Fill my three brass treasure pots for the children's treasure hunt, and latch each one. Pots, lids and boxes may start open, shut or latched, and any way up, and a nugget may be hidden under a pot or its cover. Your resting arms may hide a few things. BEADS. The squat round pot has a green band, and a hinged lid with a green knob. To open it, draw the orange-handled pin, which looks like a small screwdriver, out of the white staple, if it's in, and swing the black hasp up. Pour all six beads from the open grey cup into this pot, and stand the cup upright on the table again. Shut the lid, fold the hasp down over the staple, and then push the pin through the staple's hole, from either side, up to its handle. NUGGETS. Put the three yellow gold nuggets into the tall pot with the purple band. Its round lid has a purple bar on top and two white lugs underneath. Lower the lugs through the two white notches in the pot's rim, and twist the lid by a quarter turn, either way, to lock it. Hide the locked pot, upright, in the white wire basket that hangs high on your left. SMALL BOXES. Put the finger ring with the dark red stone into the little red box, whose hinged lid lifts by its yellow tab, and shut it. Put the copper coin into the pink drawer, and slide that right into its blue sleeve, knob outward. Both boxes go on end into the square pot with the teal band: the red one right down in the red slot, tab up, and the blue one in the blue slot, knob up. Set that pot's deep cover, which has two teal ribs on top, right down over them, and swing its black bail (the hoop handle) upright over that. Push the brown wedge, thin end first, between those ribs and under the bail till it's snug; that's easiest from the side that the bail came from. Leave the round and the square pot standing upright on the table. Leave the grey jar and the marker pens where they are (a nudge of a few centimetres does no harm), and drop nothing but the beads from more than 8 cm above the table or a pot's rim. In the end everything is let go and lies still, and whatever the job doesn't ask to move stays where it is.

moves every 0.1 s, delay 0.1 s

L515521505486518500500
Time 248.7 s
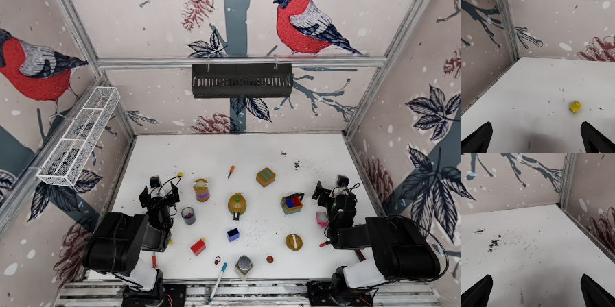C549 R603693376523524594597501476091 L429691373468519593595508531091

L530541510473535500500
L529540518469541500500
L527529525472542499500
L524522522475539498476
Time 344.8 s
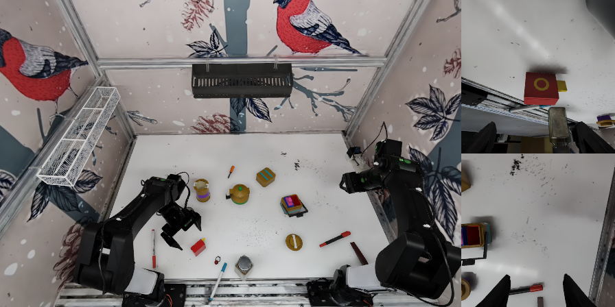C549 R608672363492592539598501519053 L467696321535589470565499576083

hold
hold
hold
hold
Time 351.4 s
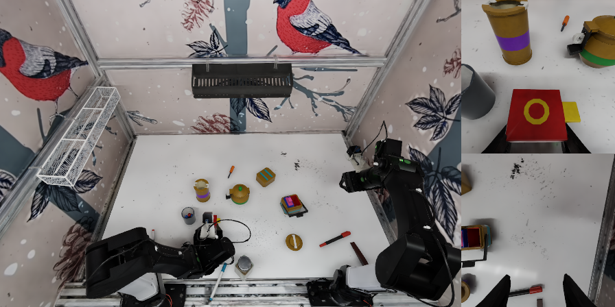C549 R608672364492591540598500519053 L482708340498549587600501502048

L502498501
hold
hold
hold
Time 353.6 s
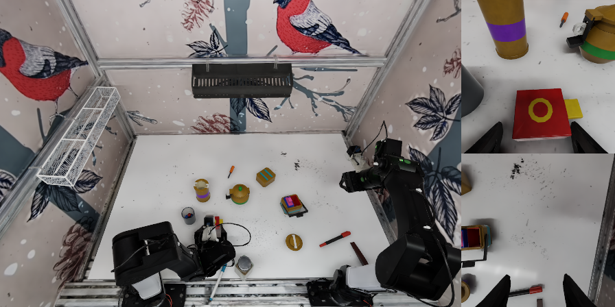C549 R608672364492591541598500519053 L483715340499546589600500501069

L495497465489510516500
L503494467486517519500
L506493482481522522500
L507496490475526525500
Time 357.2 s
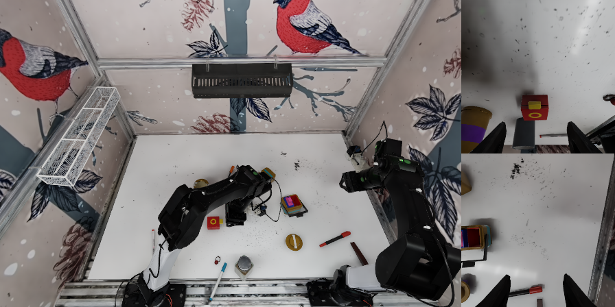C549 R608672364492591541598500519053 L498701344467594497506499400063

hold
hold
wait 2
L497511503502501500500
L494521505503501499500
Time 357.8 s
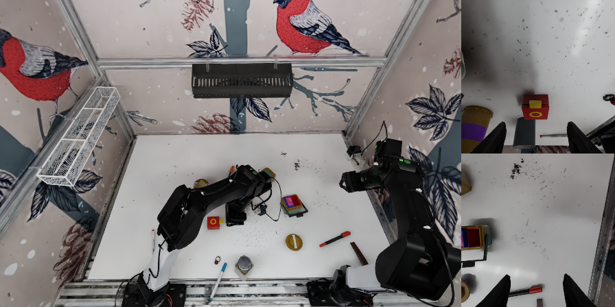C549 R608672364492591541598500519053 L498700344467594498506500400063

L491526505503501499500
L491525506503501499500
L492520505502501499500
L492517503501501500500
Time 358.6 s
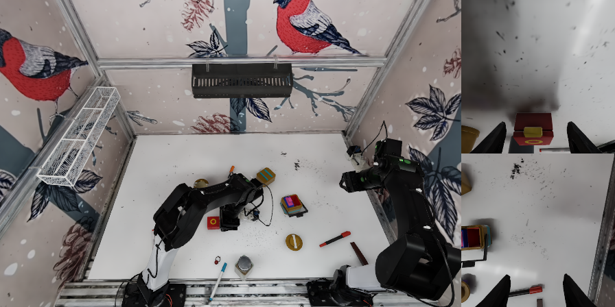C549 R608672364492591541598500519053 L493711343467594497507499400063

L499501502
hold
hold
hold
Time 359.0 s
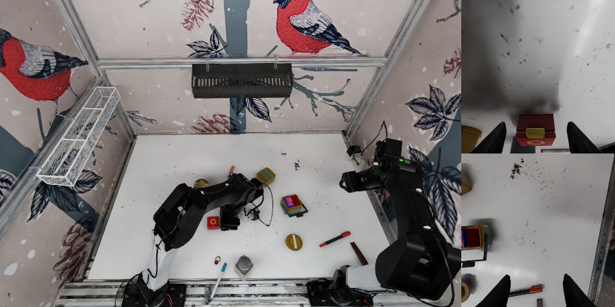C549 R608672364492591541598500519053 L493711344467594498506500400063

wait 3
L499501500
L499502500
L499502500
hold
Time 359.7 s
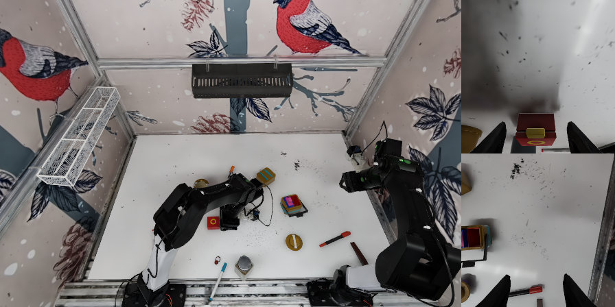C549 R608672364492591541598500519053 L493711344467594498506500400063

L500501500499500500495
L500501500499500500495
L500501500499500500494
L500501500499500500494
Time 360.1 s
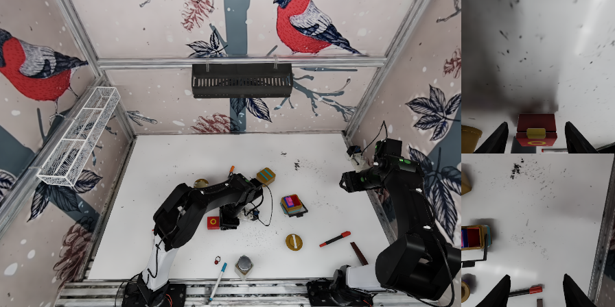C549 R608672364492591541598500519053 L492711344467594498506500400058

L500501499499500500494
L501501499500500500494
L501501499500500500494
L500501499500500500494
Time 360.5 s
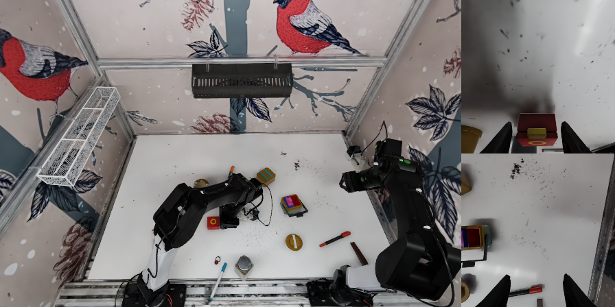C549 R608672364492591541598500519053 L492711344467594498506500400049

L500501499500500500494
L500501499500500500494
L500501499500500500494
L500501499500500500494
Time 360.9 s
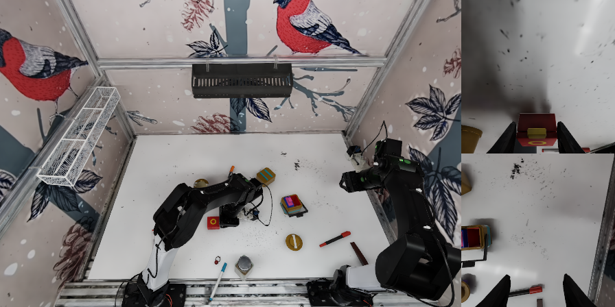C549 R608672364492591541598500519053 L492711344467594498506500400041

L501501499500500500494
L501500500500500500494
L501500500500500500494
L500500500500500500494
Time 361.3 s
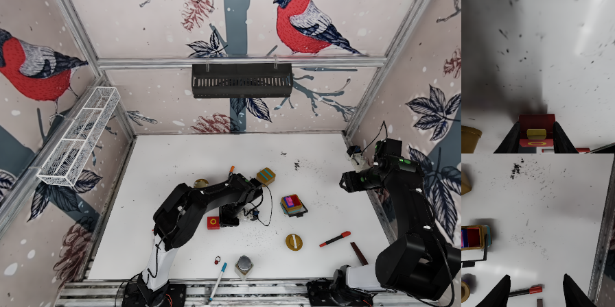C549 R608672364492591541598500519053 L492712344467594498506500400032

L500500500500500500494
L500500500500500500494
L500500500500500500494
L500500500500500500494
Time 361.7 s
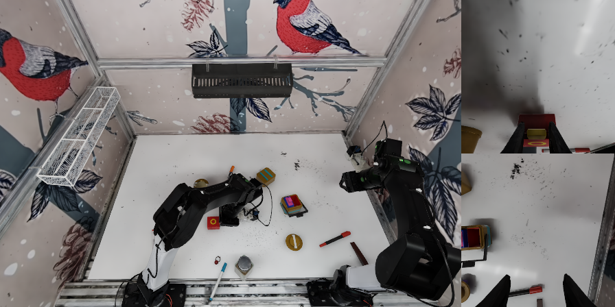C549 R608672364492591541598500519053 L492712344467594498506500400024

L500500500500500500494
L500500500500500500494
L500500500500500500494
L500500500500500500495
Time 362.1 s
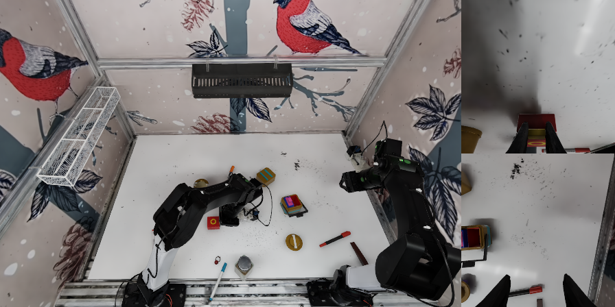C549 R608672364492591541598500519053 L492712344467594498506500400018

L500500500500500500495
L500500500500500500507
hold
hold
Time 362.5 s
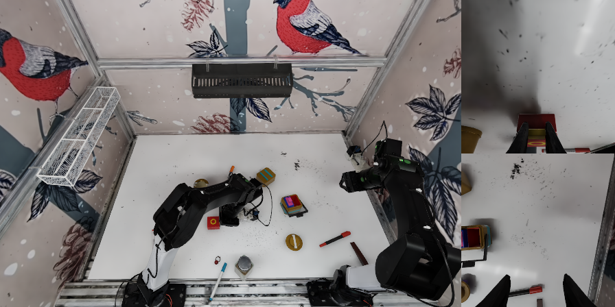C549 R608672364492591541598500519053 L492712344467594498506500400018

hold
L509495501500502484500
L518490503500504468500
L517482503501504458500
L518477505501503454500
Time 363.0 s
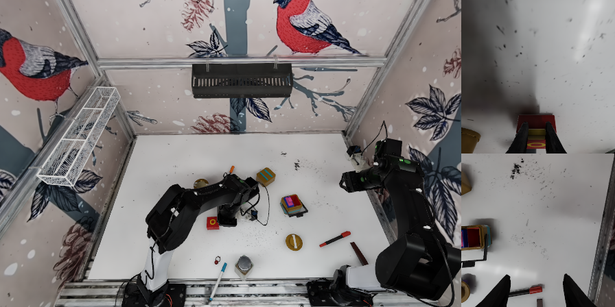C549 R608672364492591541598500519053 L492710344478598499504500400018

L517475504502504454500
L516474503502506454500
L513473502503506454500
L511472501504507454500
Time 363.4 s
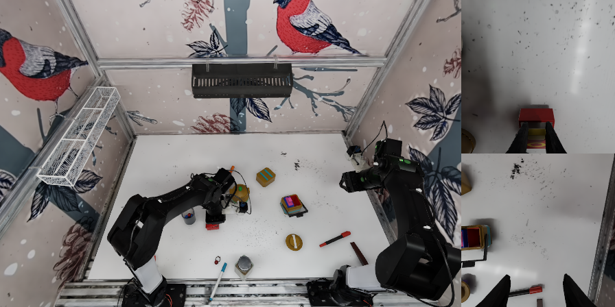C549 R608672364492591541598500519053 L490705343518598499506498400018

L509472501505507454500
L508471500505508454500
L505471500506508454500
L503471499507508454500
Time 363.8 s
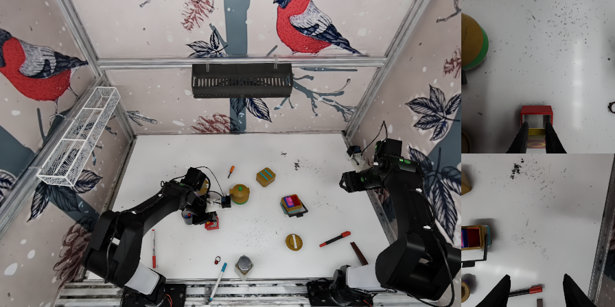C549 R608672364492591541598500519053 L486701343553585502507498400018

L500473497509508454500
L497475496509508454500
L492484498506504459500
L488492502503500464500
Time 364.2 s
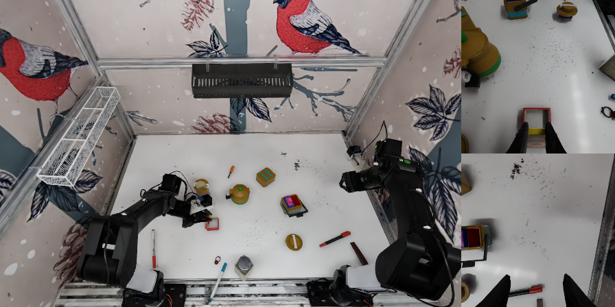C549 R608672364492591541598500519053 L482698343581558504506498400018

L493494503503500475500
L497495502504501485500
L501497501505502493500
L501497501504501496500
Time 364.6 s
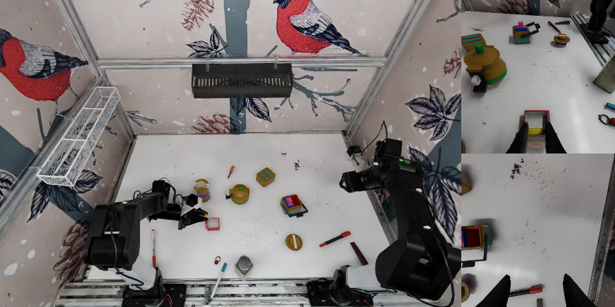C549 R608672364492591541598500519053 L479697343592538505507496400018

L501497501503501496500
L501497501502500496500
L501497501502500496500
L501497501501500497500
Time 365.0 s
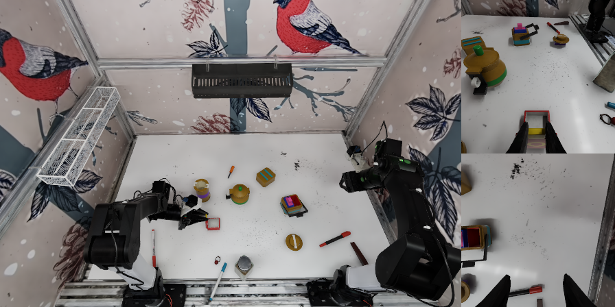C549 R608672364492591541598500519053 L479697343593537505506498400018

L501497501501500498523
L501497501501500498523
L500497501500500499514
L500498500
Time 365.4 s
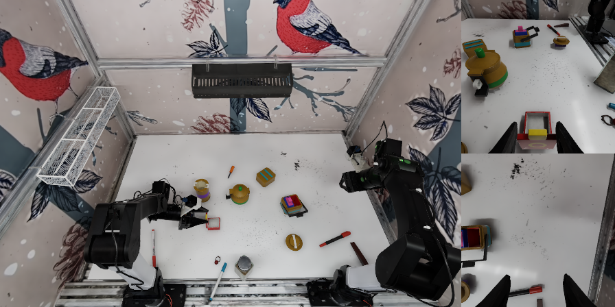C549 R608672364492591541598500519053 L480697343593535505506500400039

hold
hold
hold
hold
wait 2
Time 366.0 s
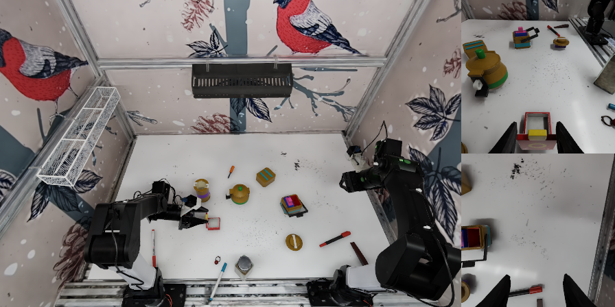C549 R608672364492591541598500519053 L480697343594535505506499400040

hold
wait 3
L500499502
hold
hold
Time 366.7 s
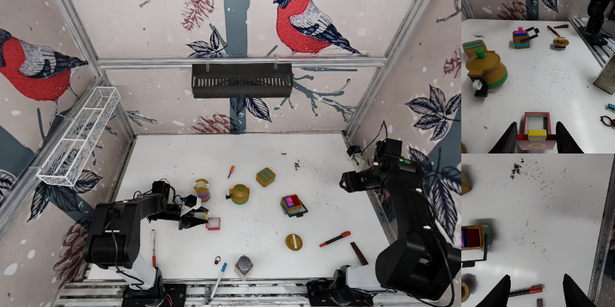C549 R608672364492591541598500519053 L480696343594535505506499400040

hold
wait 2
L491497491499502501500
L481493483497504501500
L471495484490502505500
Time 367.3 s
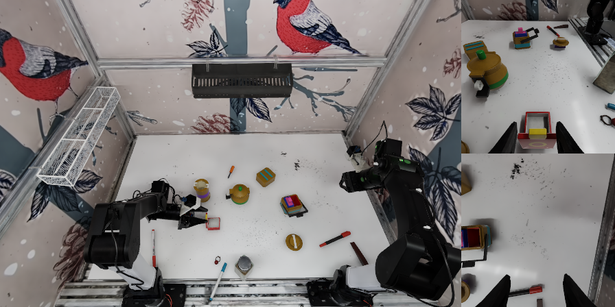C549 R608672364492591541598500519053 L478695343594535505506500400040

L467501485482501509500
L478505477474503518500
L490507469468506524500
L500509463465506530500
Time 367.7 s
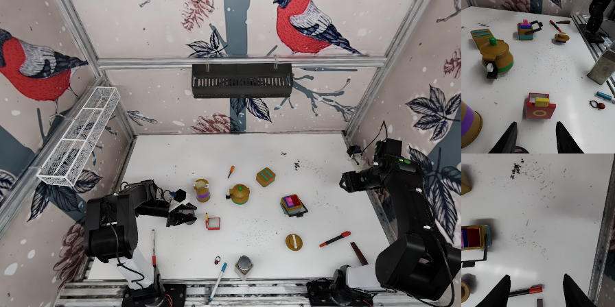C549 R608672364492591541598500519053 L469694343591542503508489401040

L504510463463505534500
L504510465465500538500
L501512468467496542500
L500513469472489545500
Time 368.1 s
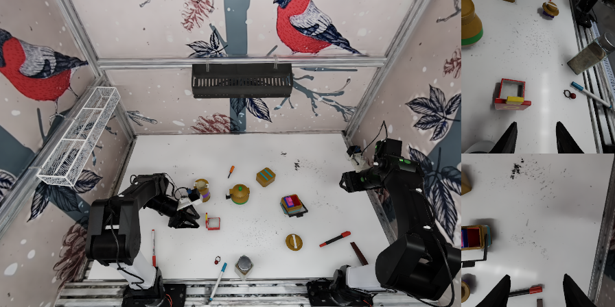C549 R608672364492591541598500519053 L472695335575563481508463408040

L500512471478484547500
L500511474486478547500
L500511477493473547500
L501512479502467544495
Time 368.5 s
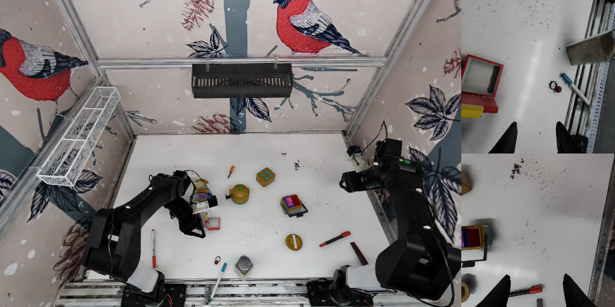C549 R608672364492591541598500519053 L477696327548583472532453418040

L501514479508462540495
L502514480515456533494
L504512485522453526494
L505510488526450516494
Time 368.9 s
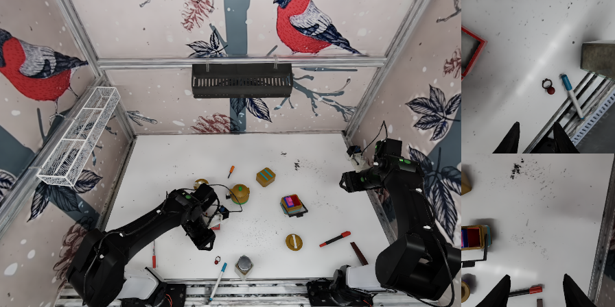C549 R608672364492591541598500519053 L482698315521596485564474428033

L505508491530448508500
L506509485529459501500
L509509480527471497500
L506506492520479496500
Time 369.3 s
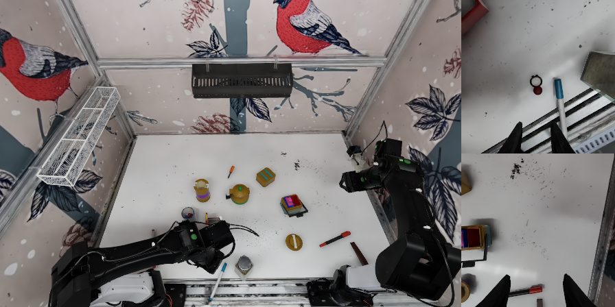C549 R608672364492591541598500519053 L486701303513599511585495447029

L502503507515482496500
L499500518512484497500
L498500516510490498500
L497501513509493499500
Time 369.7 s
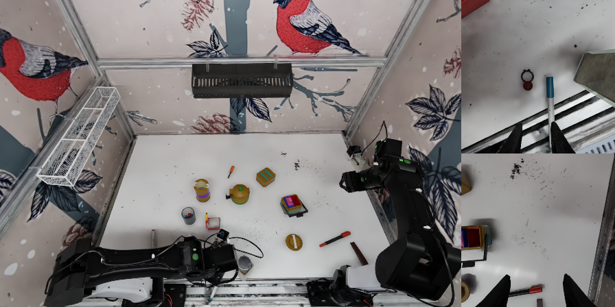C549 R608672364492591541598500519053 L488702300513597520590497457029

L497501512508495500500
L497500510507497500500
L498499508506498500500
L499499505504500500500
